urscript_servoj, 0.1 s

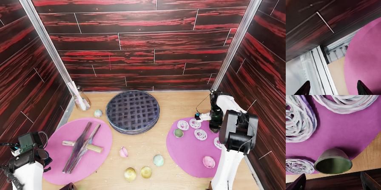R joints -15 123 100 -68 16 -84, 381 -447 58, -10 -26 -96, 94 -35 0, 82. L joints 35 47 44 -61 -32 -18, 98 481 160, 0 65 -76, 87 -37 -31, 70. Camera -75 -27 796, 70 3 -71, 2 -100 -3
servoj([-0.2611, 2.1547, 1.7372, -1.1863, 0.2758, -1.4633]) # right
rq_move(32) # right
servoj([0.6107, 0.8266, 0.7646, -1.0626, -0.5586, -0.3226]) # left
rq_move(66) # left

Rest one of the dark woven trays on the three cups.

servoj([-0.2265, 2.1008, 1.7953, -1.2869, 0.2615, -1.4633]) # right
rq_move(43) # right
rq_move(65) # left
